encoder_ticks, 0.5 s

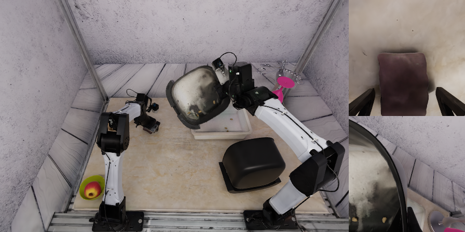R joints 27 92 94 -29 14 -19, 453 -130 369, 89 16 -42, 33 -86 39, 4. L joints -8 131 97 -41 9 22, 490 215 20, 26 -18 -95, -53 -85 2, 84. Camera -176 53 880, 65 2 -76, 0 -100 -3
2352,3091,3121,1721,2211,1835,4,1962,3533,3155,1585,2147,2304,84

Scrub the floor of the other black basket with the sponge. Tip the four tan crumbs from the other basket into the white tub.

2310,3136,3179,1893,2210,1748,0,1983,3425,3001,1794,2202,2298,86
